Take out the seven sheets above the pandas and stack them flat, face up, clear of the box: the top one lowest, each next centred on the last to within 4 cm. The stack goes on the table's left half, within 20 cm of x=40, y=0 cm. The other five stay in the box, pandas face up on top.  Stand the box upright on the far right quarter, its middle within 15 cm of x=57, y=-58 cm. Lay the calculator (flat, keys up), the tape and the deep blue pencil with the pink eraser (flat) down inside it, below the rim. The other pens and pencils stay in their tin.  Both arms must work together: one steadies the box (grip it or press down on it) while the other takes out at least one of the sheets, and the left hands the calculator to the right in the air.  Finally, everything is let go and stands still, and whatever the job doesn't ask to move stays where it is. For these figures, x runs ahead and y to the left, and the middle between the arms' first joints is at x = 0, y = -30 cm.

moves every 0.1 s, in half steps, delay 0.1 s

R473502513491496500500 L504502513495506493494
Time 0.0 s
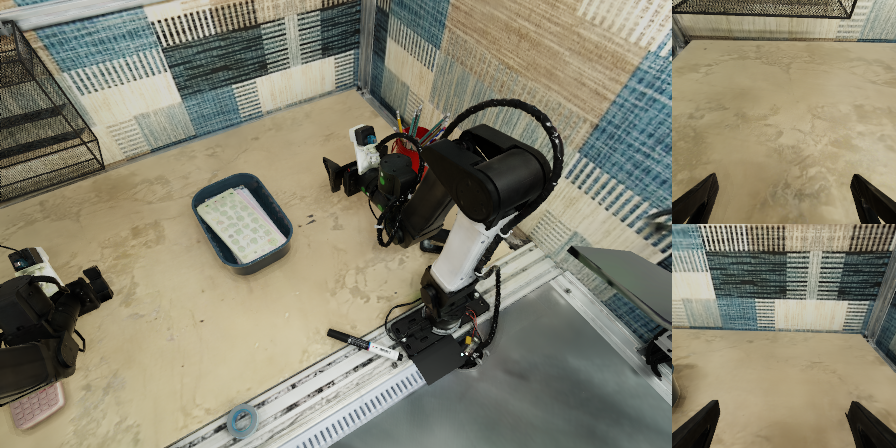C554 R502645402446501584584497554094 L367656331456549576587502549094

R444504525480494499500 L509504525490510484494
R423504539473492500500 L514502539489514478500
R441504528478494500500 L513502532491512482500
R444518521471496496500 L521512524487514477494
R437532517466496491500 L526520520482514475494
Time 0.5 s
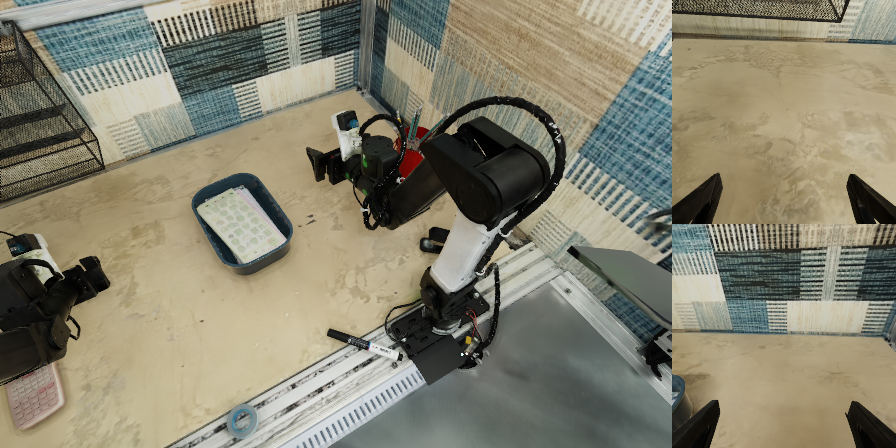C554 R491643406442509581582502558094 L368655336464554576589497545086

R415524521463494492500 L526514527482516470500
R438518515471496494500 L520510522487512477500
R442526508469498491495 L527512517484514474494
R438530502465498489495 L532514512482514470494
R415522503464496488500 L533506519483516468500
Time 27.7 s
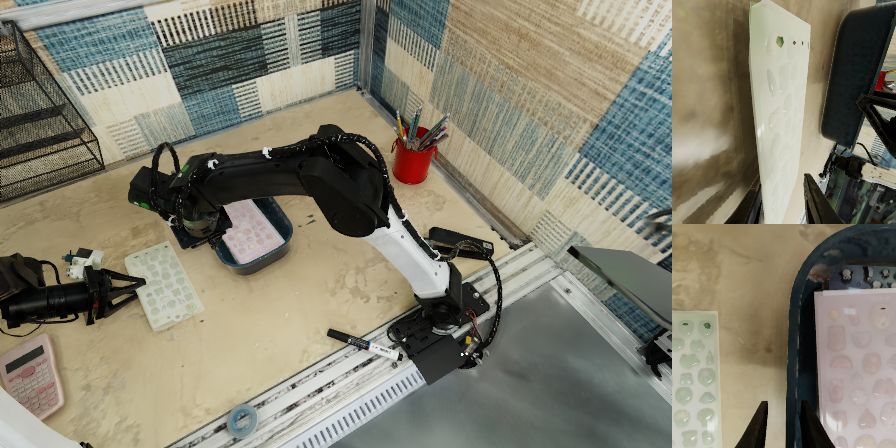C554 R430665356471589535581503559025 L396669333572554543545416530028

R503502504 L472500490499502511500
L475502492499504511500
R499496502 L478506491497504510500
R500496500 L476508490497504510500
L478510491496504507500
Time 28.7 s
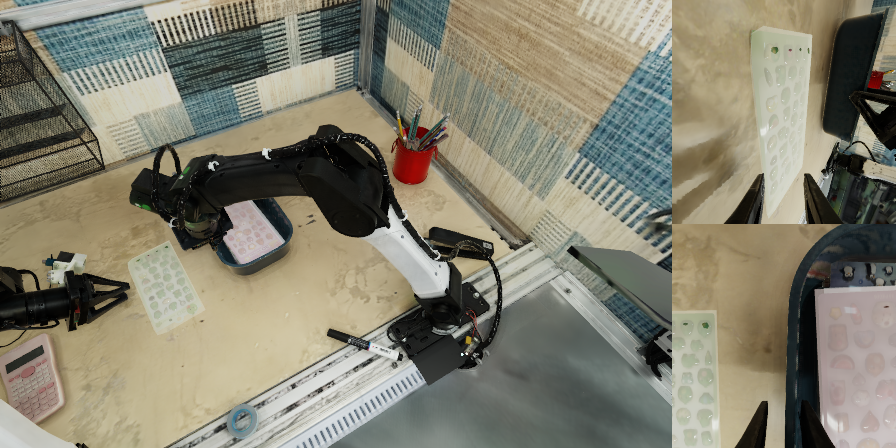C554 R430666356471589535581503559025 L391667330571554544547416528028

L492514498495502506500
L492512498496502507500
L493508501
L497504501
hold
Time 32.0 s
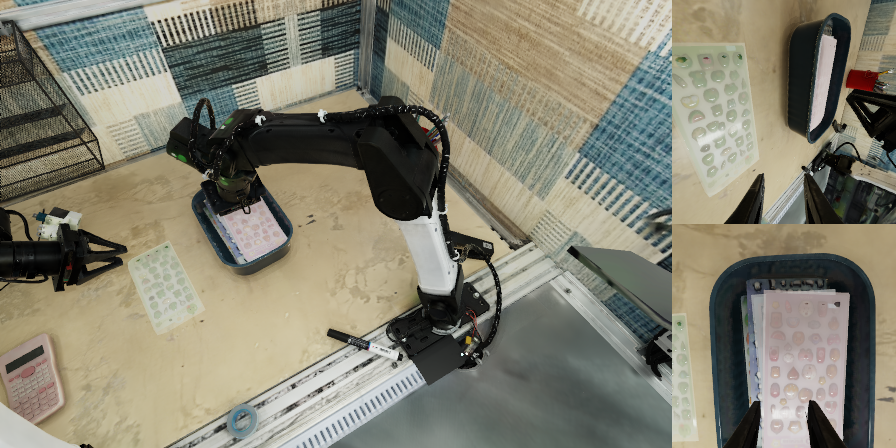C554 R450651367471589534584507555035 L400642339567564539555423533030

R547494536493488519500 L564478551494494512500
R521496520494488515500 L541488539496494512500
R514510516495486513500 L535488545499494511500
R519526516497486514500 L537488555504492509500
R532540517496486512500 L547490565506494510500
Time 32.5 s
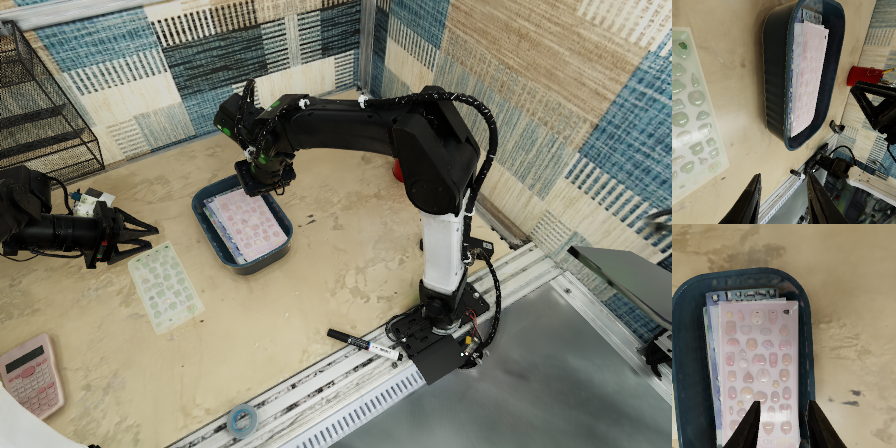C554 R460652374465589531583514554035 L412641346565567535556426537033

R519524516496490512500 L540494553505496507500
R495532513501490512500 L538500556505494507500
R477548501502488513500 L538510561503492506500
R478568491502488510500 L546516567503494506500
R477558492501490507500 L540512557505496507500
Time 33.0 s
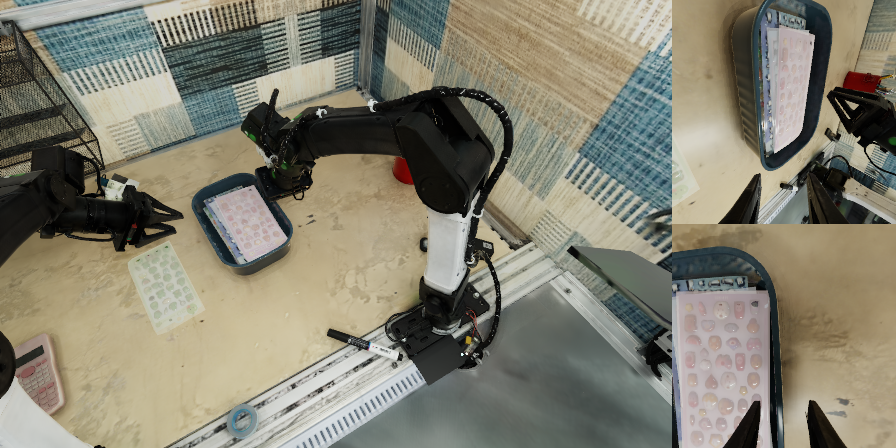C554 R466659377464588530583515554035 L422641354565568535557427537033

R474534498501490507500 L532510551505496507500
R471520499501490507500 L522510545508494506500
R478518495499490506500 L520510544508494506500
R482520491498492504500 L520512540508496506500
R485522490497492501500 L516510535506496505500
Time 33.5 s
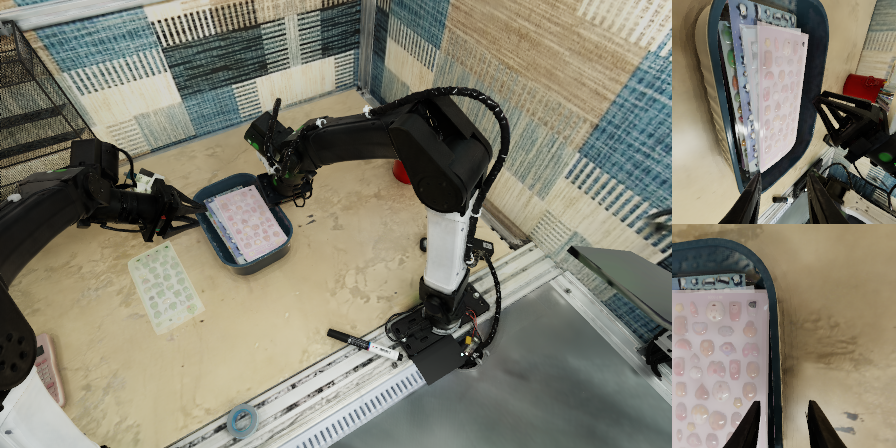C554 R465662378461587532582517554035 L430645360565568534557427538033

R488522489497492501500 L513508532506496505500
R489520490497492501500 L511506531508496506500
R493514492497494501500 L511504531508498506500
R495504497 L509502530508498506500
L510506528508498506500
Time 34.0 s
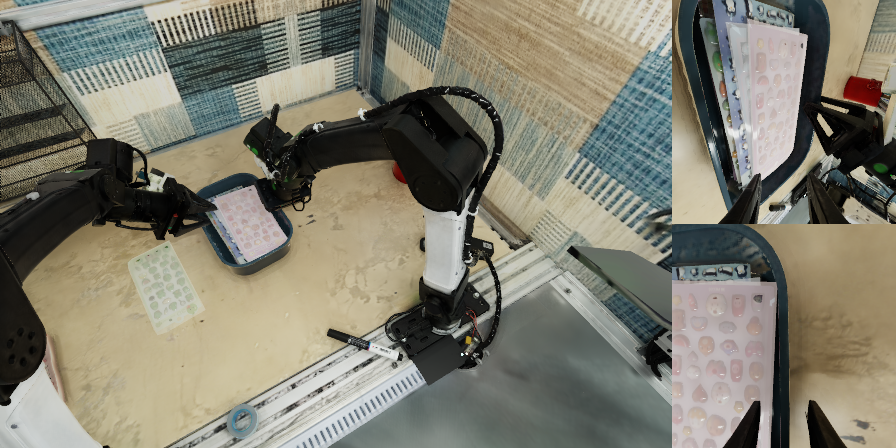C554 R464665376460587529580518557035 L433647363564568534557427539033

L506502523508498506500
L502498522508498506500
L500498518508498506500
L498500517506498505500
L498498517506498505500
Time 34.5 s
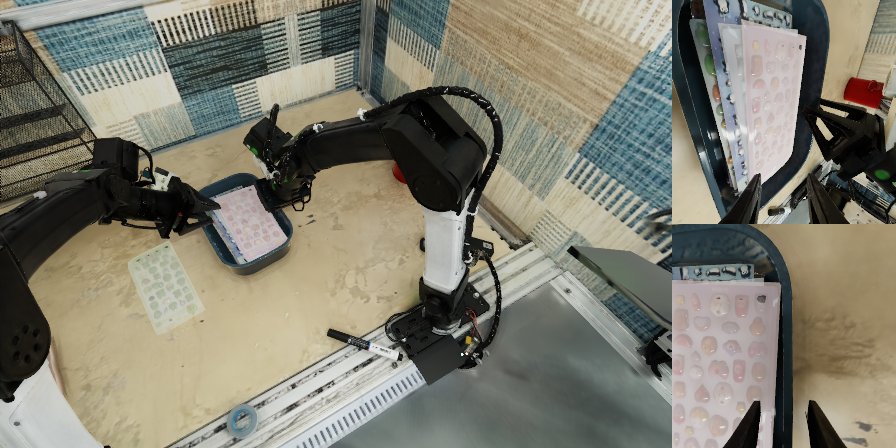C554 R463665376459587529580518557035 L434647364564569535557427539033

L498498517506498505500
L499498515507500504500
L501498512505500503500
L499498506
hold
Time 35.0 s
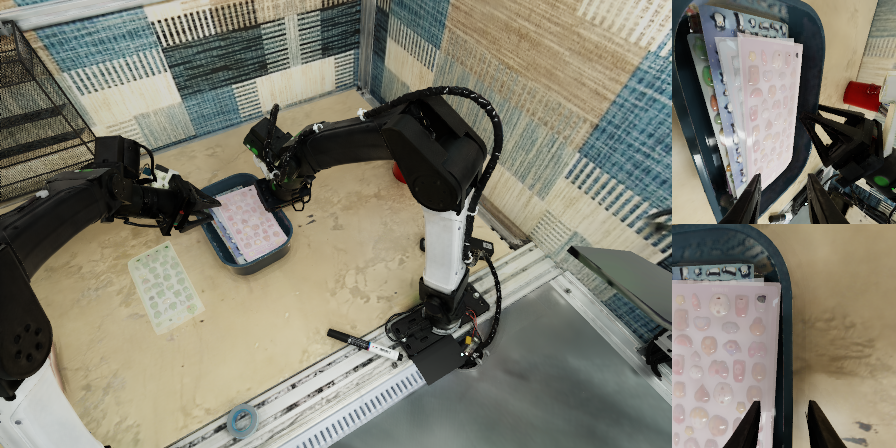C554 R463665376459587529580518557035 L434647366562569537558428537033

hold
hold
hold
R504502500 L510518503499500502512
R507502499 L517532507498500504512
R510502498 L518536505498500504507
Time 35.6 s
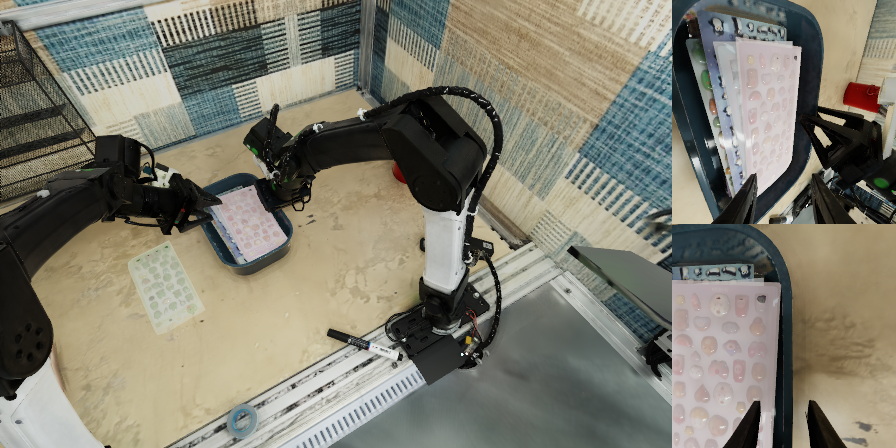C554 R463665376459587529580518557035 L435648367562569538559428536044

R510508498 L515540501496498503510
R510512498 L510538498495496502509
R509514500 L508538497495496502505
R506512501 L508538497495498502500
R505512503 L509536496495498502500
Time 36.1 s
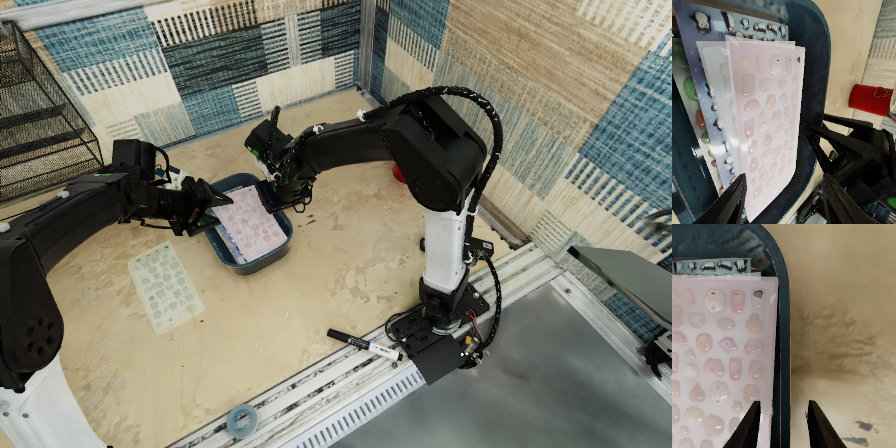C554 R464666376460587528580518557035 L438652368560570538560429536054

R506512501 L505530494493498501500
R506516501 L503524490493498501500
R506522501 L501518489494498499500
R506526501 L499516488
R506522501 L499516488
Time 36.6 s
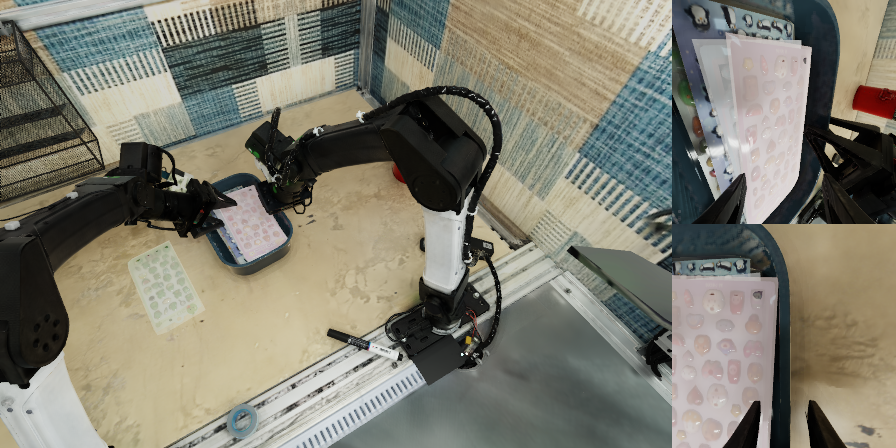C554 R464668376459587529580519557035 L438654369560571538560429537054

R506516501 L499516488
R506512501 L499512488
R509512500 L500506496
R509512500 L499502497
R510514498
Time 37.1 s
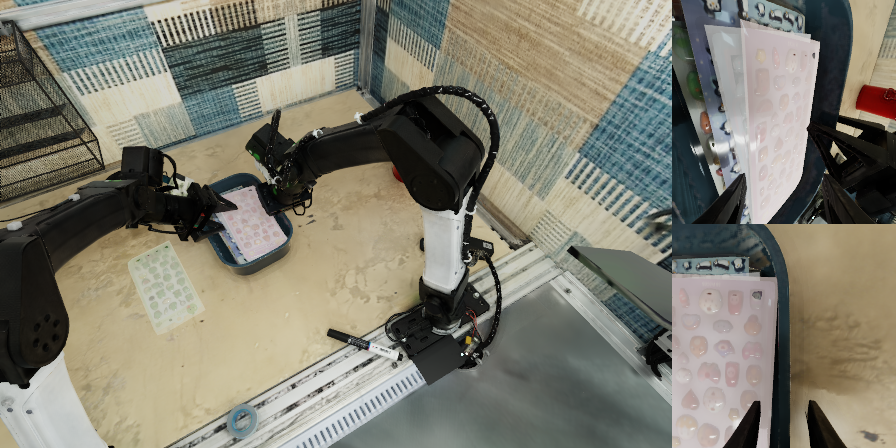C554 R463668376459586529580519557035 L438656368560571537560430539054

R510512498
R508510497
R505506498
R504504497
R504504497
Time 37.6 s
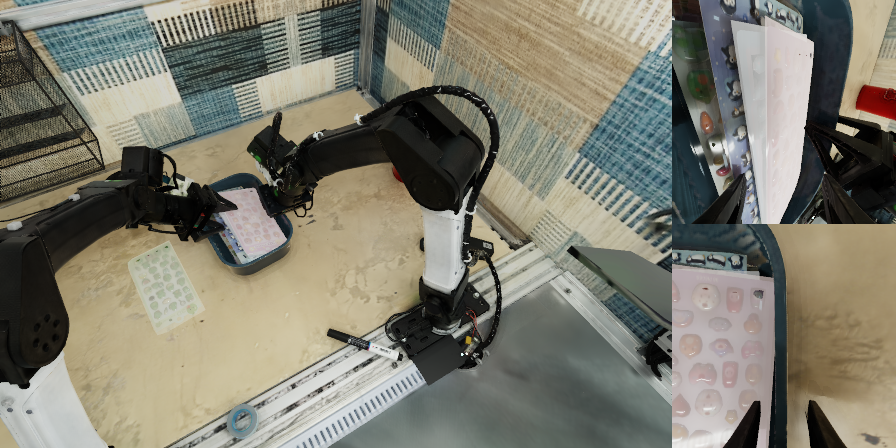C554 R464669376458586529580519558035 L438656368560571537560430539054

R504504497
R504504497
R504504497
R504504497
R504504497
R504504497
R504504497
R504504497
R504504497
R504504497
R502502496
R502502496
R501506498
R502510501
R500510500
R501510498
hold
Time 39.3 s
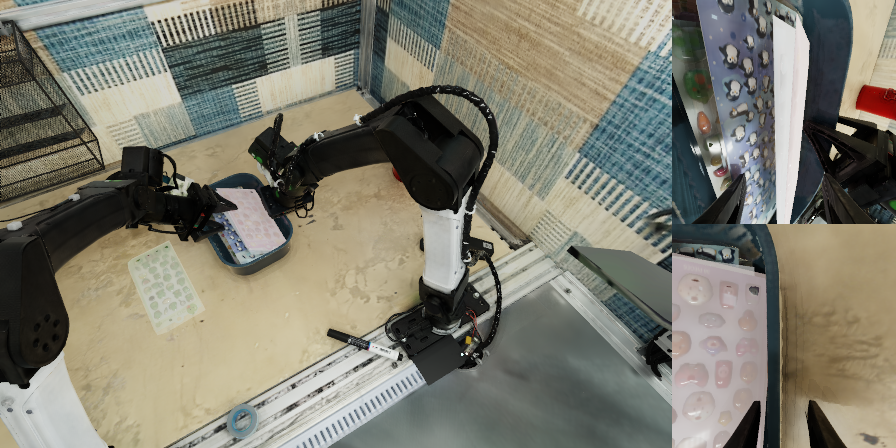C554 R465671376460587528580518557035 L438656368560571537560430539054

R491490504
R485478512505498507500
R482476513507498508500
R482476513507500508500
R482478513507500508500
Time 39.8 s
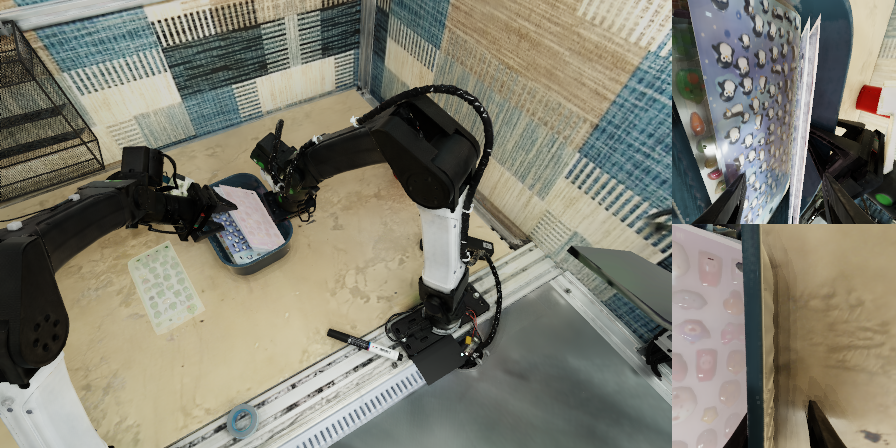C554 R467674374463589526580517558035 L438656368560571536560430539054

R484478514507500508500
R485478512507500508500
R488480510505500507500
R489484508503500506500
R493486505
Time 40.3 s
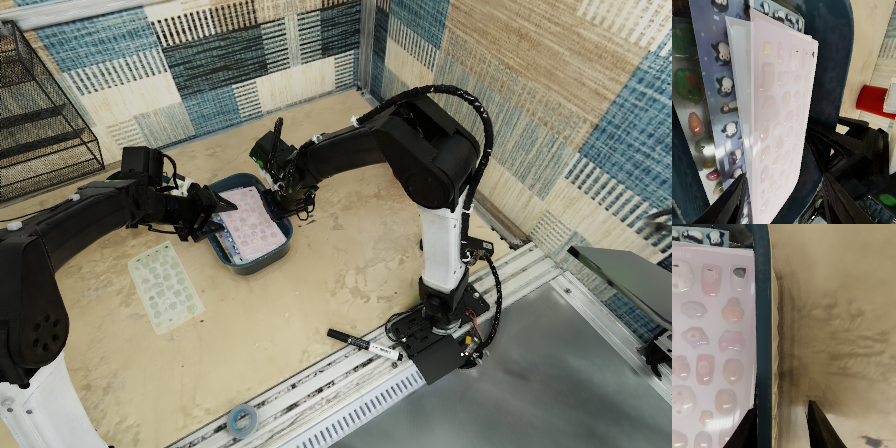C554 R465673376460588527580518558035 L438656368560571536560430539054

R496490503
R500492500
R500496500
hold
hold
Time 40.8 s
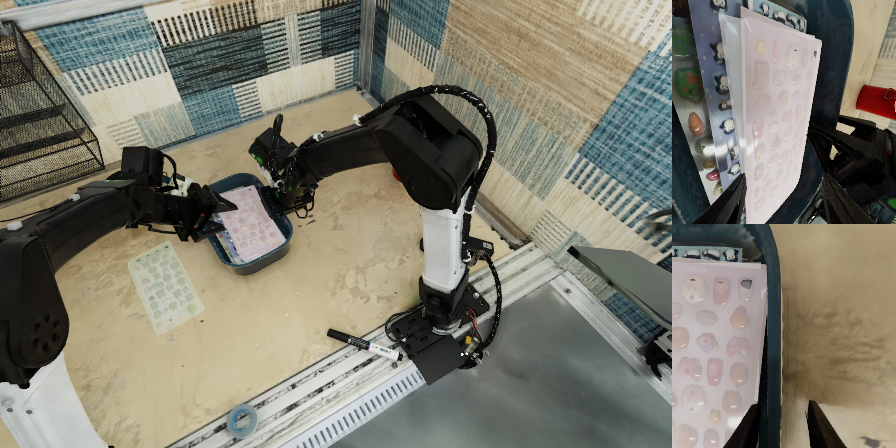C554 R464671376459587528579518558035 L438656368560571536560430539054

R501504498
R501504498
R501502498
R503502499
R503504499
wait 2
R501502498501500498506 L477490484
R501502498501500498506 L453480469
L436468453
R504502500501502498507 L424450451
R503502499499502497507 L422448446
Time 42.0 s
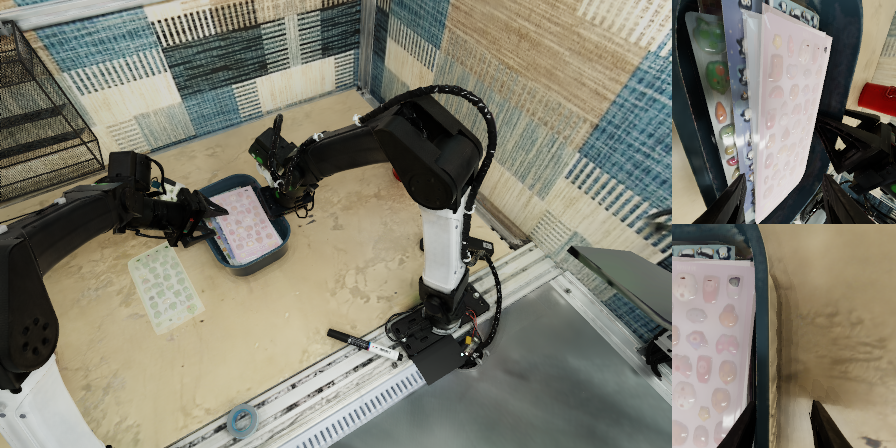C554 R464671376459587528579519558042 L432655364561571536559430540054

L428456442
R503502499498502499508 L434460441501506503500
R503502499498502499508 L438458441502508501500
L440454442502508501500
L440448442504508500500
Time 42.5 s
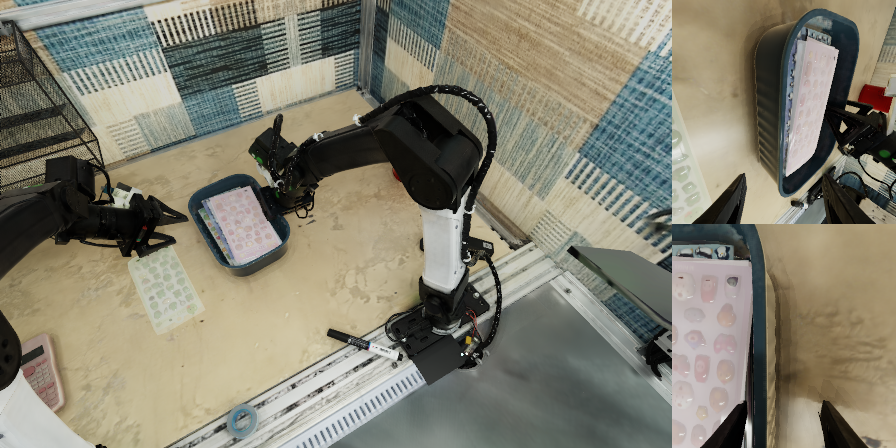C554 R464671376459587528579519558055 L414649353559572536559431542054

L438442445506508501500
L439436448509508500500
R500470500500500500488 L462446465509508500500
R499440502500500500488 L487458477507508499500
R499442502502500501493 L506468489506506501500
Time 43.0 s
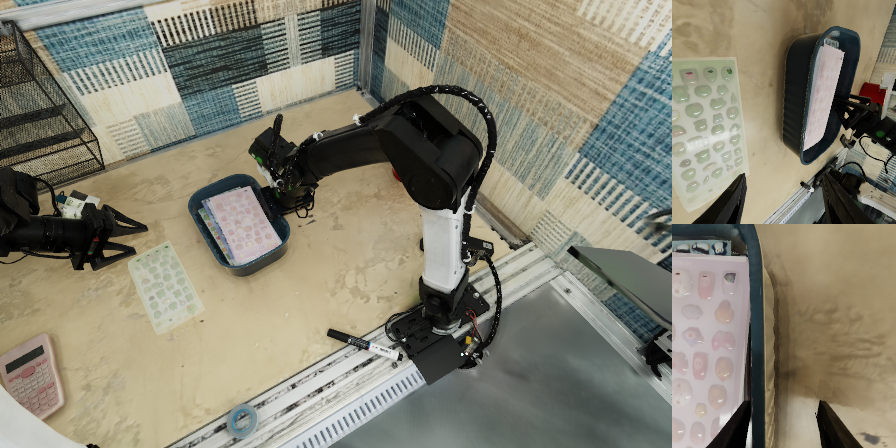C554 R465669376460588527579518558043 L402644345559572536559431542054

R500430500 L511470497506506501500
R507430495 L508470502508504502500
R509422496 L508470502508504502500
R507412495 L507472504508504502500
R483438480501500494493 L504480505506502501500
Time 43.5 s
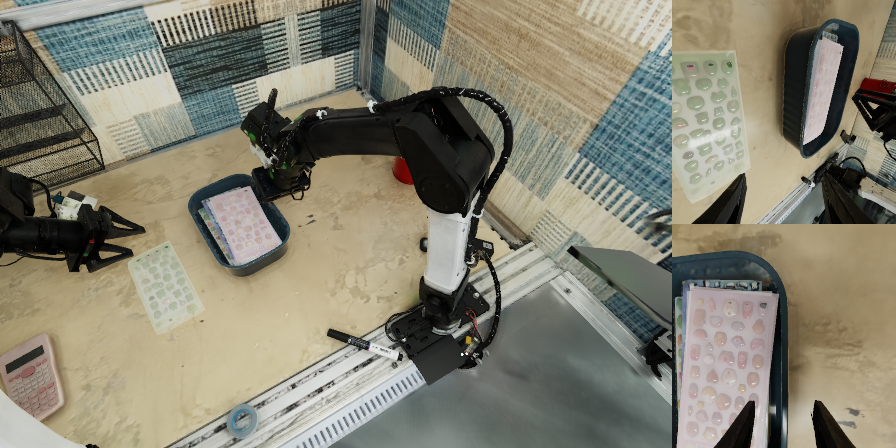C554 R463654377458586529579519558043 L403641344560572536560430539054

R461470462503500490493 L503492504
R444500448503500486500
R434524445502502483495
R435532455501506480495
R439526461505508482500
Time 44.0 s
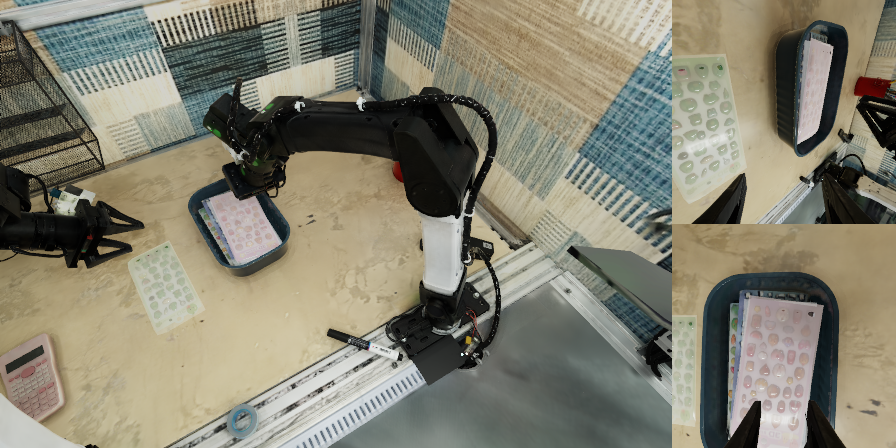C554 R450648368460587530578514561032 L403640344560571537560430538054

R438520463506508485500
R441520462507506486500
R445524467506506485500
R466526478506506485500
R480536483503506486492
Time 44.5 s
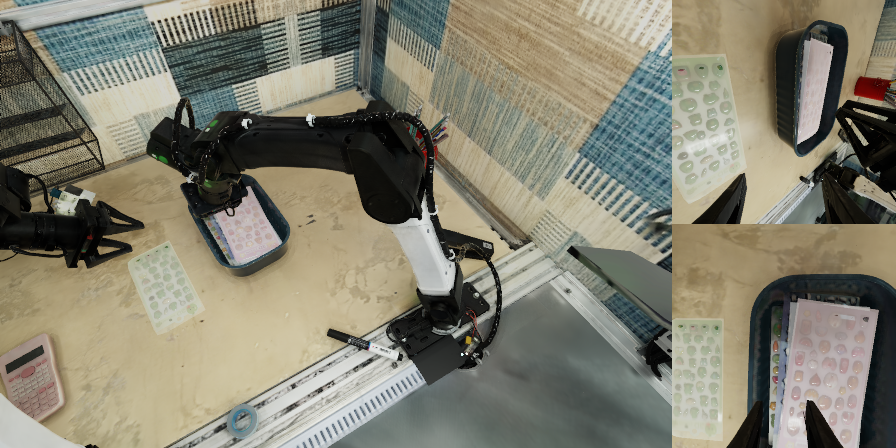C554 R436649361464587533579509561032 L403640344560571537560430538054

R489542487504506488492 L501504498
R486546488503504490500 L501504498
R484544487502502492500 L501504498
R483538489503502495500 L501504498
R486530493 L499504497
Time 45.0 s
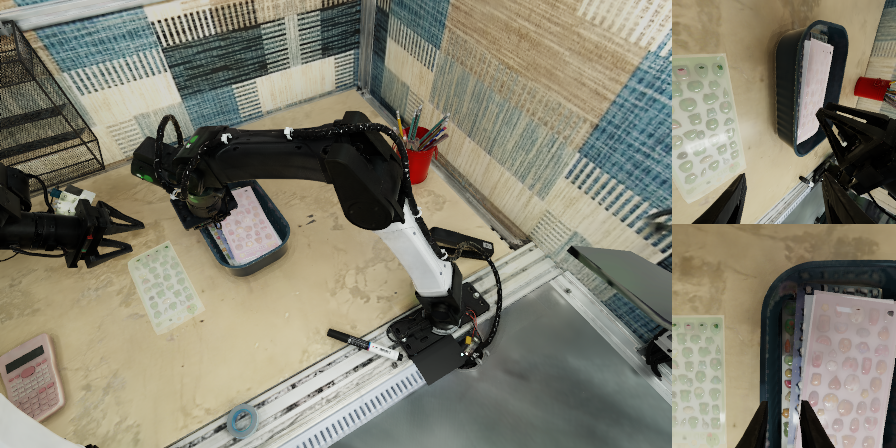C554 R433655358469589534580505560025 L403640344560571537560430538054

R485526494
R482526495
R480528494
R480528494
R484524496
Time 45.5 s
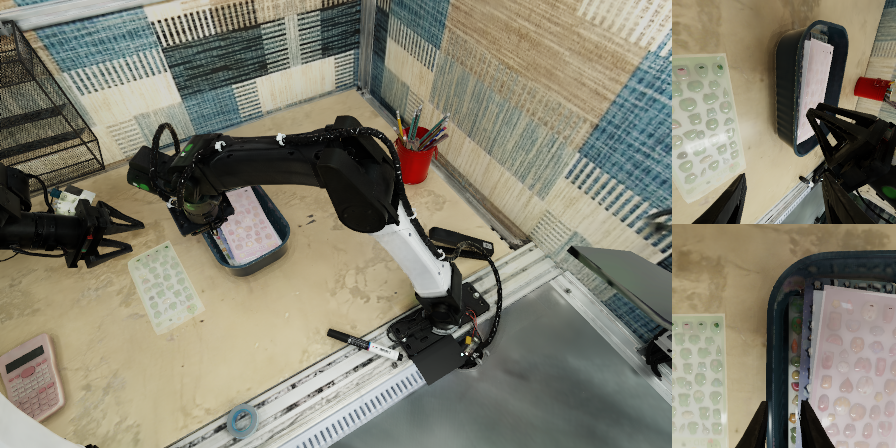C554 R432657357470589534580504559025 L403640344560571537560430538054

R488518498
R491516500
R493514501
R493516501
R493516501
R494514499
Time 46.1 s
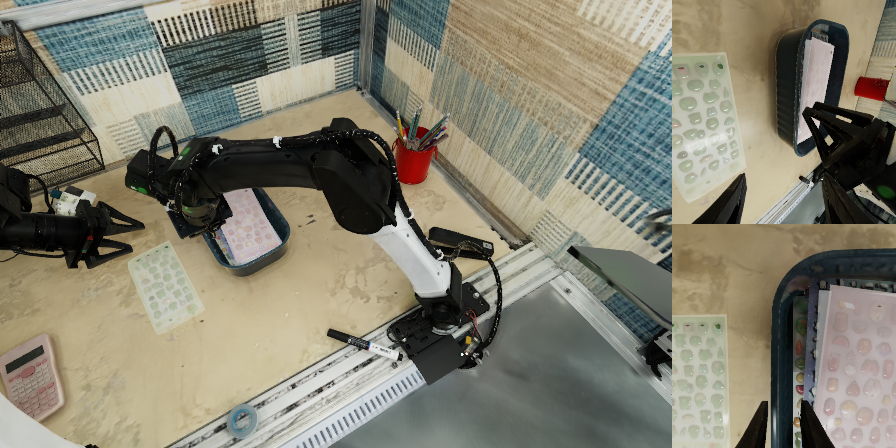C554 R431658357470589535581504559025 L403640344560571537560430538054

R496510500
R497504501
hold
hold
hold
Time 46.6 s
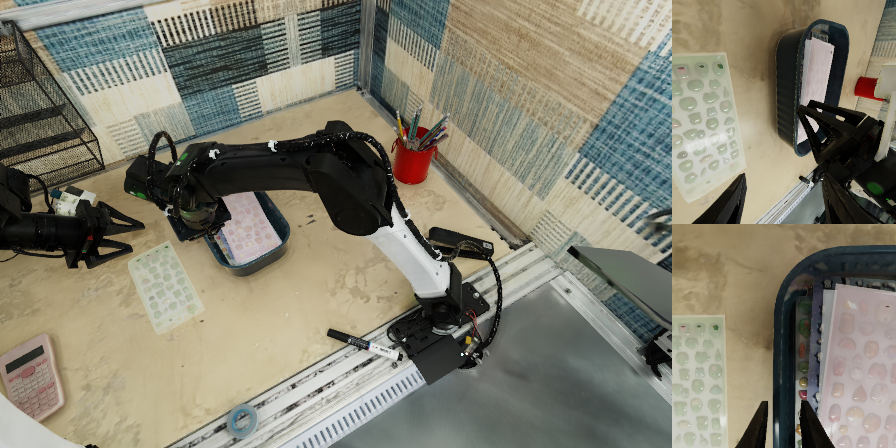C554 R430660357470589536581503559025 L403640344560571537560430538054

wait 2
R515462510497500501500
R529424522495500504500
R555430538495500506500
R576442549494498508500
R589462553494496508500
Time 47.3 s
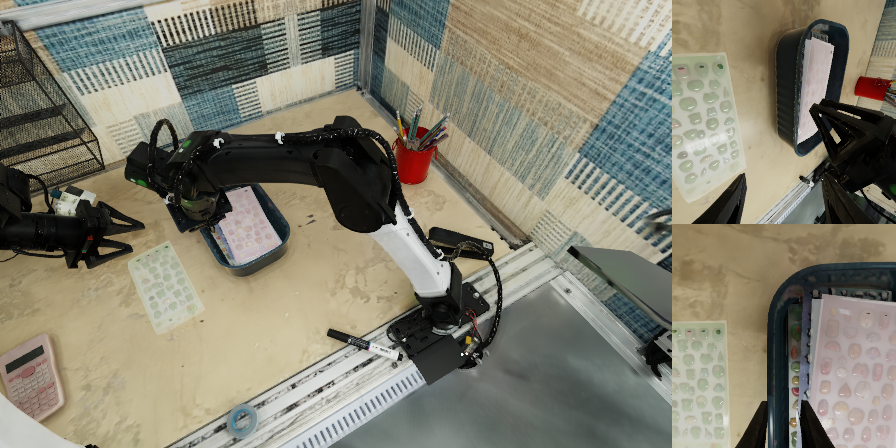C554 R435653361469588535582506557025 L403640344560571537560430538054

R563480535495494506500
R552492529495492506506
R552496529494490508506
R567494535494490508500
R554484530497490510500
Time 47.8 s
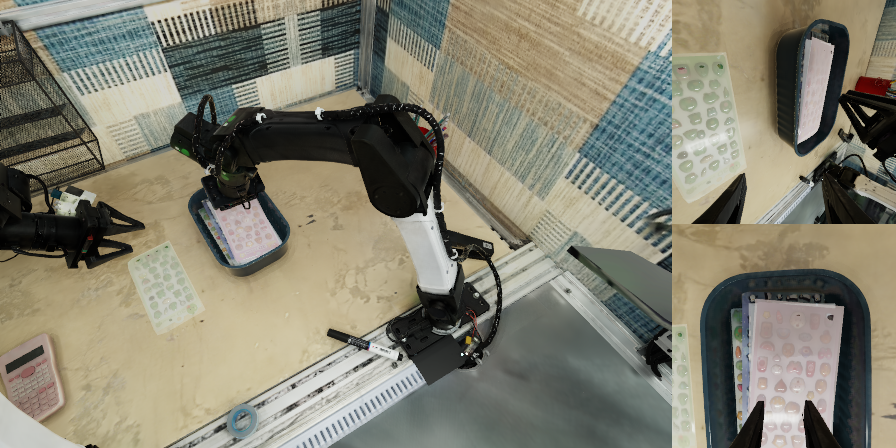C554 R447653370469589533582508556030 L403640344560571537560430538054

R550486535498492512500
R550500533498490512500
R559512533494488511500
R544536523494490511500
R521544511496490512500
